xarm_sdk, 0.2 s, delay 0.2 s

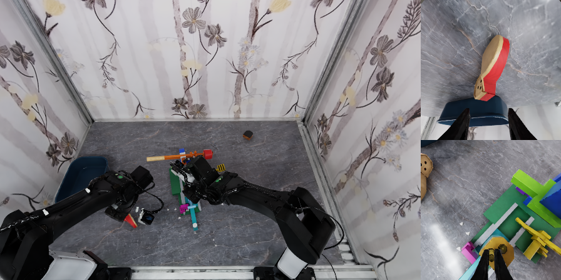R 283 24 127, 37 53 -77, 83 -56 1, 5. L 210 262 100, 15 38 -91, -93 37 0, 42. Camera -128 -65 903, 64 0 -77, 0 -100 0
right.set_servo_cartesian([283.1, 23.7, 126.9, 179.0, -40.1, 56.9])
right.set_gripper_position(45)
left.set_servo_cartesian([209.7, 262.4, 100.1, 179.8, 23.9, -111.8])
left.set_gripper_position(396)

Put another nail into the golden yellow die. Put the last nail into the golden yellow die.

right.set_servo_cartesian([282.4, 23.7, 126.1, 179.3, -40.0, 56.8])
right.set_gripper_position(0)
left.set_servo_cartesian([209.9, 262.6, 100.1, 179.8, 24.0, -111.8])
left.set_gripper_position(403)
